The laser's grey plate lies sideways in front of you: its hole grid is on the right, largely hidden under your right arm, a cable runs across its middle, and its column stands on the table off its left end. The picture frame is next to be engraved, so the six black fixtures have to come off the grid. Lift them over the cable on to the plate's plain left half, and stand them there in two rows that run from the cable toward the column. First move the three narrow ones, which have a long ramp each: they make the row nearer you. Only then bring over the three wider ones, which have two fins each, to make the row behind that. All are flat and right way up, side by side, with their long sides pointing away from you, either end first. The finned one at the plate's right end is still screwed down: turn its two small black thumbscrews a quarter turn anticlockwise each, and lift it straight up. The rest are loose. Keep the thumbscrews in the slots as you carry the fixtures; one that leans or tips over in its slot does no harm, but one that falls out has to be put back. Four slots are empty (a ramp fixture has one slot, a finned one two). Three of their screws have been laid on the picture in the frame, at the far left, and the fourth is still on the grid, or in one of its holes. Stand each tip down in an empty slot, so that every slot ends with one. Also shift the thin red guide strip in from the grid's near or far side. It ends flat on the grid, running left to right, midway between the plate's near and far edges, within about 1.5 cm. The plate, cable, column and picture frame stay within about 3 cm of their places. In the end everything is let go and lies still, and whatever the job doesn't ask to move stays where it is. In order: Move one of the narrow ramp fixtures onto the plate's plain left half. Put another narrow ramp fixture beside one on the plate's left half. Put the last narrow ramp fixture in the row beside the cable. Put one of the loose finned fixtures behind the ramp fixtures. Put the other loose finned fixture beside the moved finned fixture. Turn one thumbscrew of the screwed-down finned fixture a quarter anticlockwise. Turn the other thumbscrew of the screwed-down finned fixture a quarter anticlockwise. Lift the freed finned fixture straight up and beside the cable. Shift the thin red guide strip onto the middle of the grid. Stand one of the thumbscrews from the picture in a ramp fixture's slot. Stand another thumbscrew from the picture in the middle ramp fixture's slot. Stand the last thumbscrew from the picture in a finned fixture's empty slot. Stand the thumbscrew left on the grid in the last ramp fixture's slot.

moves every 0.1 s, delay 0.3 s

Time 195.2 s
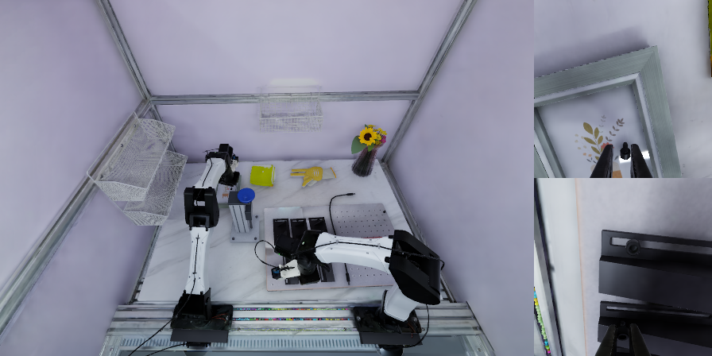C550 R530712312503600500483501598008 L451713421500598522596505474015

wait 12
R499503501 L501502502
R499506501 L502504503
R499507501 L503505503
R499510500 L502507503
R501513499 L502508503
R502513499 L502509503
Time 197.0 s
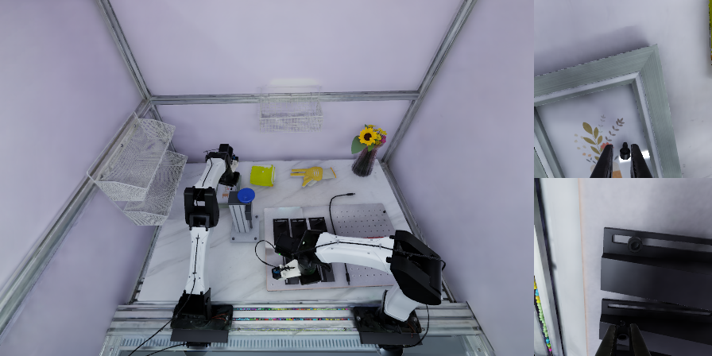C550 R530712312502600500483501598008 L451713421500598522596505474015

R502511499 L502511503
R501509499 L502512502
R502509499 L502512501
R502509499 L502512501
R503508498 L502510501
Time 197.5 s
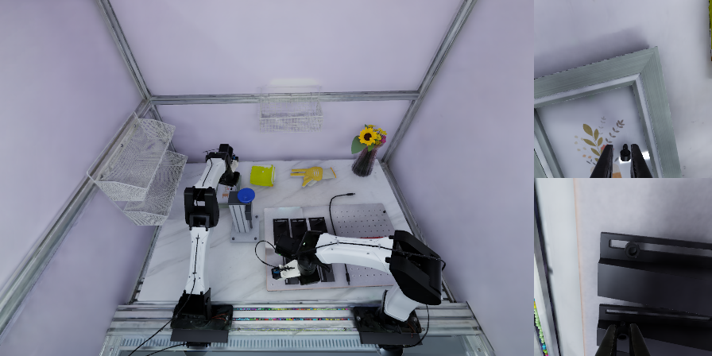C550 R529713312501600500483500599008 L451714421501597522596505474015

R502506499 L502507502
R501503499 L502505503
L502504503
L502503503
L502503503
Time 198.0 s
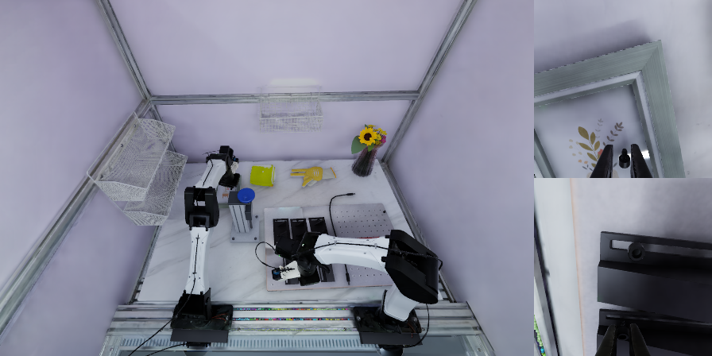C550 R530715312503600499483501598008 L451716421500598521596505474015

L502503502
L502503501
L501501501
hold
hold
